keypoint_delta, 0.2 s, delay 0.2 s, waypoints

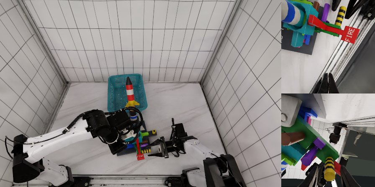R 48 764 260, -97 21 -13, 18 24 -95, 38. L -88 683 242, 24 97 -7, 48 -18 -86, 0. Camera 886, 0 76 65, 100 0 0

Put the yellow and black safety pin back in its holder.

R501501502505507465493491532 L501499500500500499500500499
